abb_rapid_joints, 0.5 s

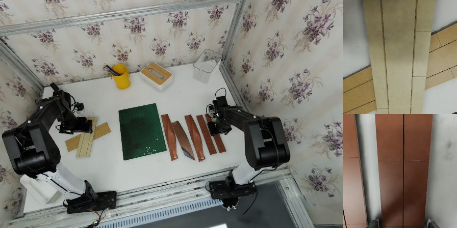R joints 3 95 47 -35 0 -5, 279 -288 15, 13 0 -99, 15 -99 2, 41. L joints 13 105 74 -59 0 17, 317 379 68, -1 0 -100, -7 -100 0, 87. Camera -96 -36 877, 50 -3 -86, -9 -100 -1
T_ROB_R: MoveAbsJ [2.7,95.1,46.8,-35.3,0.4,-5.4], vmax, fine, tool0;
T_ROB_R: g_MoveTo 41.3;
T_ROB_L: MoveAbsJ [13.1,105.2,74.0,-59.3,-0.3,17.0], vmax, fine, tool0;
T_ROB_L: g_MoveTo 87.1;

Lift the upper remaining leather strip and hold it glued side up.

T_ROB_R: MoveAbsJ [2.5,91.6,51.4,-43.6,0.3,-5.6], vmax, fine, tool0;
T_ROB_R: g_MoveTo 40.6;
T_ROB_L: MoveAbsJ [12.8,107.3,70.8,-53.8,-0.4,16.6], vmax, fine, tool0;
T_ROB_L: g_MoveTo 88.2;
